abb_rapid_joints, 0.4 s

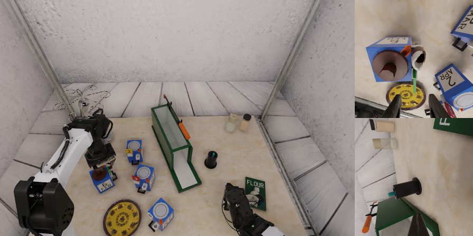R joints 32 53 10 9 33 110, 268 -244 87, 88 -9 -46, -46 6 -89, 0. L joints -6 104 97 -82 0 -38, 337 270 158, 1 -1 -100, 53 -85 2, 35. Camera -75 5 863, 69 -4 -72, -4 -100 2
T_ROB_R: MoveAbsJ [31.9,52.6,10.2,9.0,32.8,109.9], vmax, fine, tool0;
T_ROB_R: g_MoveTo 0.0;
T_ROB_L: MoveAbsJ [-5.9,104.3,97.1,-82.0,0.4,-37.8], vmax, fine, tool0;
T_ROB_L: g_MoveTo 35.1;

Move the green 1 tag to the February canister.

T_ROB_L: MoveAbsJ [-6.3,104.4,91.3,-75.1,-0.2,-38.2], vmax, fine, tool0;
T_ROB_L: g_MoveTo 22.1;
